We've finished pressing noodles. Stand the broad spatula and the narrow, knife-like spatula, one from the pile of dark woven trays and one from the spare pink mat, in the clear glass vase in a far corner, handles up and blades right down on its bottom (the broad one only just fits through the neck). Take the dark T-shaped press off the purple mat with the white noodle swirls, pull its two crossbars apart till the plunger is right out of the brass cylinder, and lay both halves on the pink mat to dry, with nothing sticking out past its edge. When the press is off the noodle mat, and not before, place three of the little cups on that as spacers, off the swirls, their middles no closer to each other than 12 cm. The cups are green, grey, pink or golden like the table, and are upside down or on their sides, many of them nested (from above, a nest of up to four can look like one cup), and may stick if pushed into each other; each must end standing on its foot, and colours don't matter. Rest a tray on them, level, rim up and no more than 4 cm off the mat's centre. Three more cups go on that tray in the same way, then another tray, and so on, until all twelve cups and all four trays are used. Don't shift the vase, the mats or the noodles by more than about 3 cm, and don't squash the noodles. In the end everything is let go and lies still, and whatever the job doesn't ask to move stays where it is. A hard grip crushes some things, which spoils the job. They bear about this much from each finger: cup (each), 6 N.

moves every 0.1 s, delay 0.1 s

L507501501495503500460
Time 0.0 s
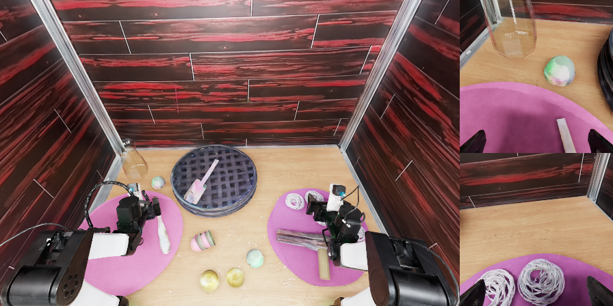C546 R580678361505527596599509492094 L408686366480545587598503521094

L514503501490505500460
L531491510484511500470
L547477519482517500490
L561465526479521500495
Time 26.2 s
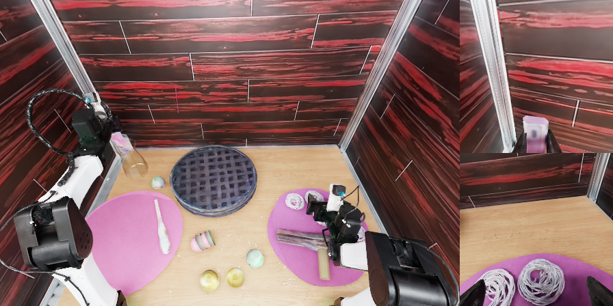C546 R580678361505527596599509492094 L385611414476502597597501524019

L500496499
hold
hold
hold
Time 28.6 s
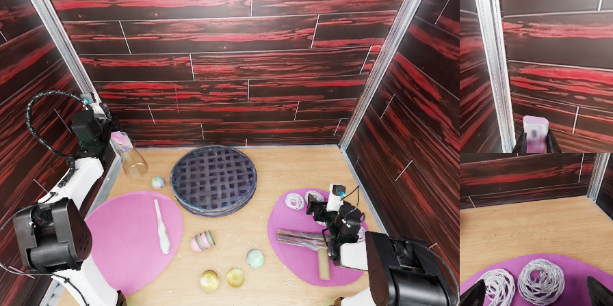C546 R580678361505527596599509492094 L385610413476497597597500524019

L500522501497500500490
L500523502496500500490
L500523502496500500490
L500523502496500500490
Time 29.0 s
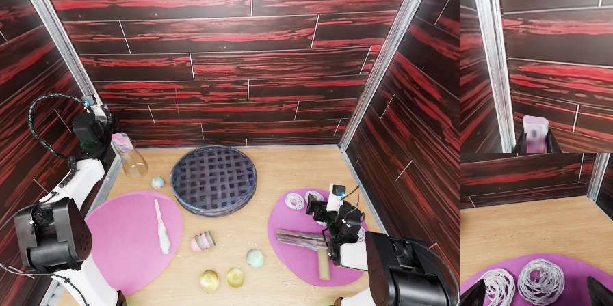C546 R580678361505527596599509492094 L385612413476496597597500524019

L500526502496500500490
L500528502496500500490
L500526502496500500490
L500523502496500500490
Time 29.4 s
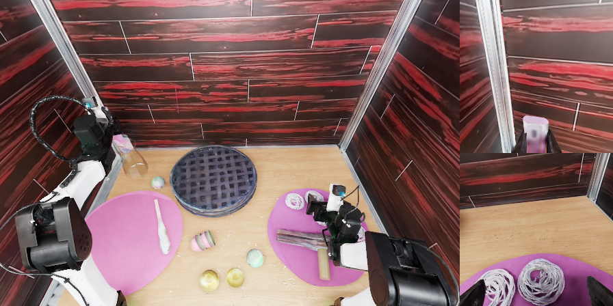C546 R580678361505527596599509492094 L385614413476496597597500524019

L500521502495500500490
L500522502495500500490
L500522502495500500490
L500520502495500500490
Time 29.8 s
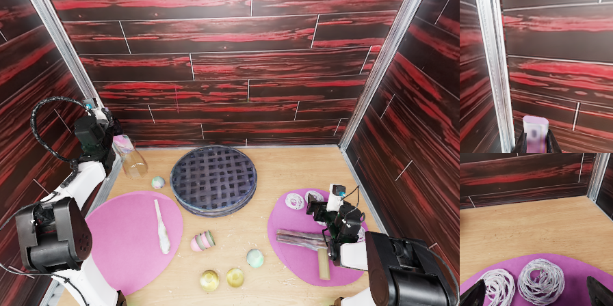C546 R580678361505527596599509492094 L385614413476496597597499524019

L499518502495500500490
L499513503496500500490
L499510502497500500490
L499508502
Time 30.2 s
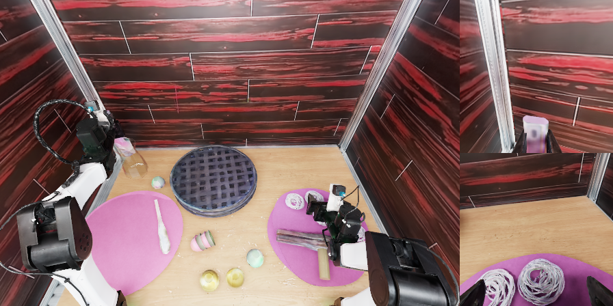C546 R580678361505527596599509492094 L385618413476499597597500524019

L499504501
hold
hold
L499503500
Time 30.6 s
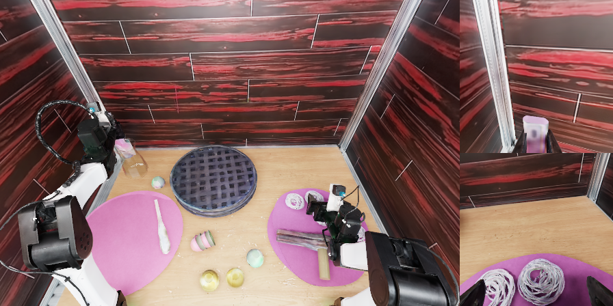C546 R580678361505527596599509492094 L385619413476500597597501524019

L499505501
L499514502
L498523503
L498529505500499500490
L498529505
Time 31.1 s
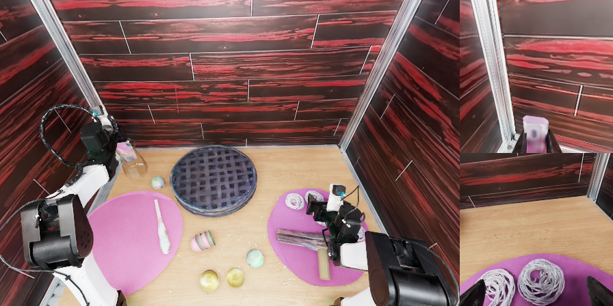C546 R580678361505527596599509492094 L385628414476505597597501524019

L498525505503500500490
L498521504504500500490
L499517504505500500490
L499515504505500500490
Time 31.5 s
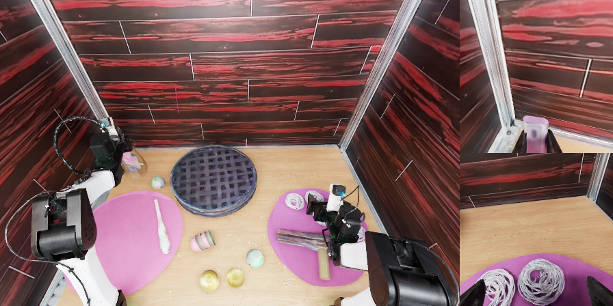C546 R580678361505527596599509492094 L385642415476510597597501524019

L499508503505500500490
L499502502505500500490
L499494501506500501490
L499493501505500500490
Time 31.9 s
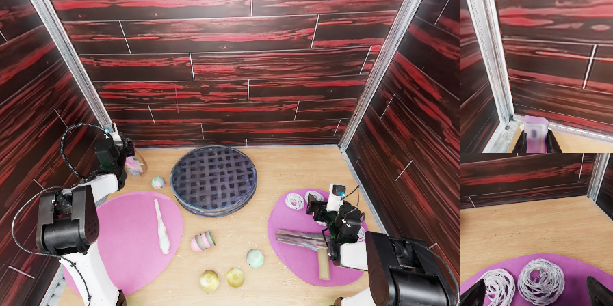C546 R580678361505527596599509492094 L385646416476509597597501524019

L499493501505500500490
L500493500504500500490
L500493500504500500522
L499493500504500500522
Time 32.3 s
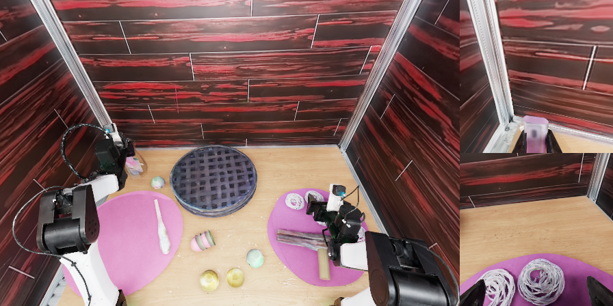C546 R580678361505527596599509492094 L384646416476508597597501524021

L500494500504500500518
L500498500
hold
L500503500
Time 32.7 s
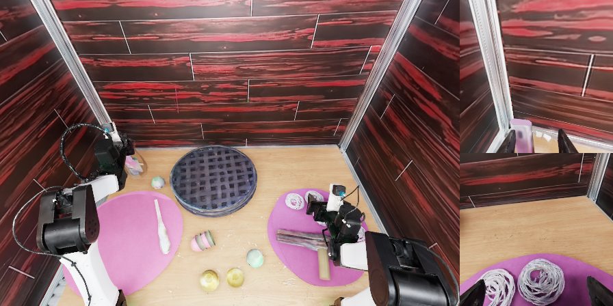C546 R580678361505527596599509492094 L384643416475504597597501524039

L500504500
L500504500
L500504500
L500503500
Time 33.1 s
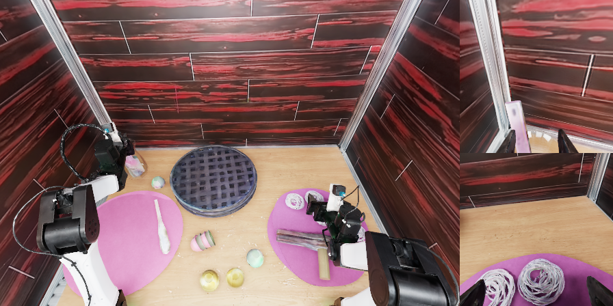C546 R580678361505527596599509492094 L384644416475504597597501525039

L500502500
hold
hold
L502499491
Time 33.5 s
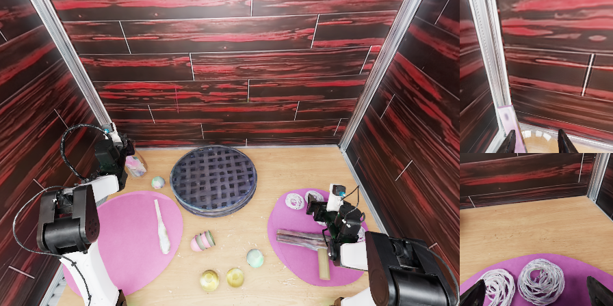C546 R580678361505527596599509492094 L384644416475504597597500525039

L504497483498500499500
L513499463491500495505
L520488447488500492505
L532482437476500486500
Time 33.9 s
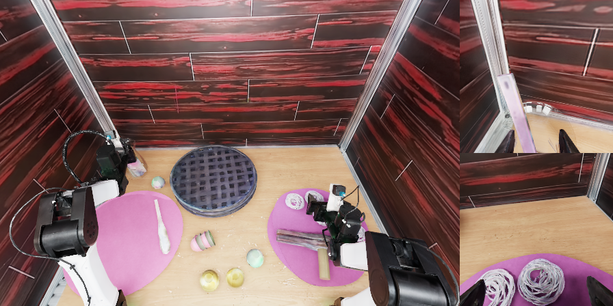C546 R580678361505527596599509492094 L386652407476518595597499525044

L540487435465500482500
L547502443457501479500
L548517447452500479500
L543547450451499481500
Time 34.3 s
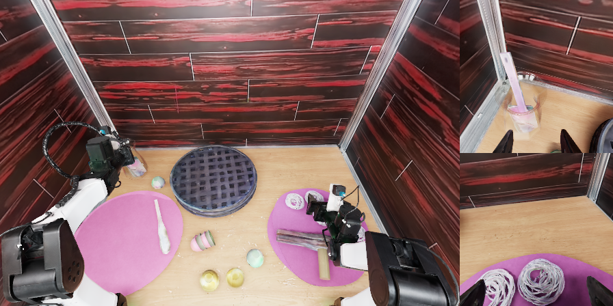C546 R580678361505527596599509492094 L398642393482547586596490525044

L539569448451498484500
L535592449452497487500
L533598451454497490500
L531586456460497493500
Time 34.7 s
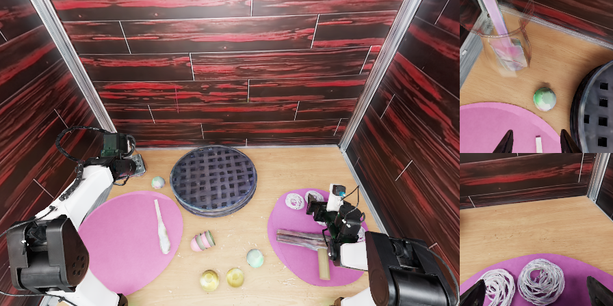C546 R580678361505527596599509492094 L408665381490582556595491531044

L529575460466498496500
L522555468474498498500
L516539475481499499500
L508518483489499500500
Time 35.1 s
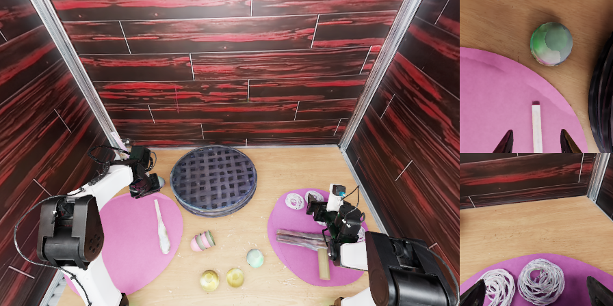C546 R580678361505527596599509492094 L415687373492595529594497534044

L505505489494500500500
L504500491496500501500
L504499492496501501500
L504499492496501501500
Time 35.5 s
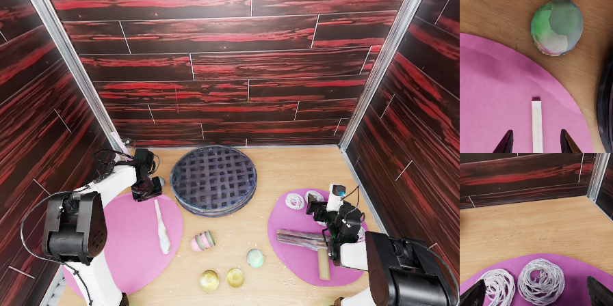C546 R580678361505527596599509492094 L416688372492596527594498535044

L503499493497501501500
L502498495
L501498497
L500498499
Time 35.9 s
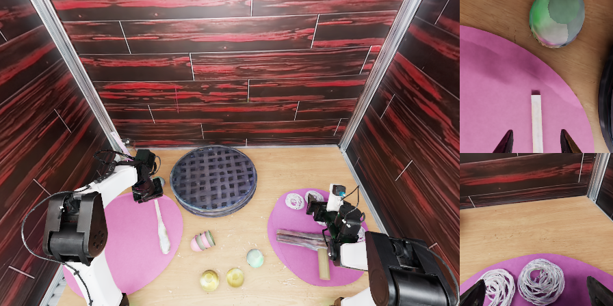C546 R580678361505527596599509492094 L417689370492597524594499534044

L500497500
L499497501
L499497502
L500497502
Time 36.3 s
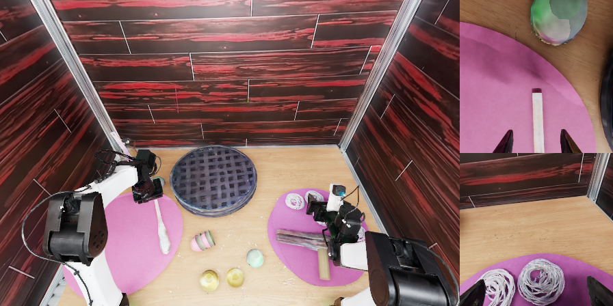C546 R580678361505527596599509492094 L417689370492597523594500534044

L500497502
L500497502
L500497502
L500497502
L500497502
L500497502
L500498501
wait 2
L499503503501500500486
L499506505501500500486
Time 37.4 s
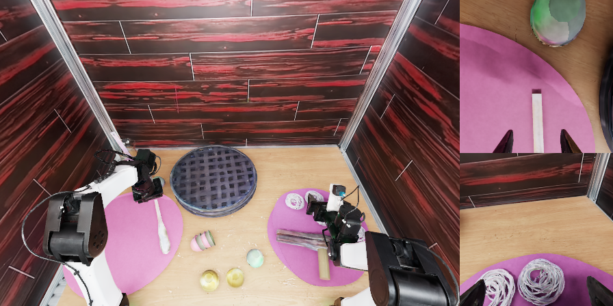C546 R580678361505527596599509492094 L417688370492597523594500534038

L498515507501499500492
L498524508
L497532506
L497539501
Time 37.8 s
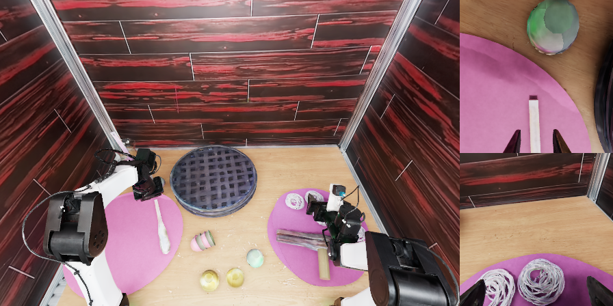C546 R580678361505527596599509492094 L417689373492596527594498534030

L497538497496499500500
L498533496497500500500
L498526497
L498523496
